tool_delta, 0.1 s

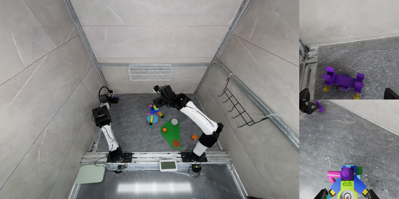R 57 558 456, -42 70 58, 82 2 58, 53. L -414 818 716, 13 49 86, 99 2 -16, 91. Camera 910, 0 76 65, 100 0 0

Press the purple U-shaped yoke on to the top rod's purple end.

R500500500500500500501 L491495506498498499499
